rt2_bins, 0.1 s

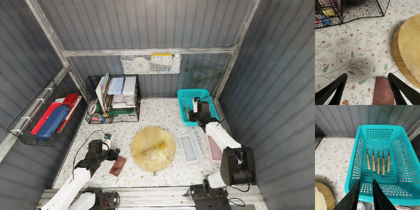R 429 -301 171, 76 0 -65, -1 -100 -2, 26. L 266 253 80, 64 -16 -75, -26 -96 -2, 90. Camera -100 -36 899, 65 -3 -76, -8 -100 -3

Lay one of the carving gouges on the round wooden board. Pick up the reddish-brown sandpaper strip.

0 132 126 124 128 132 129 185 123 125 128 129 131 125 0
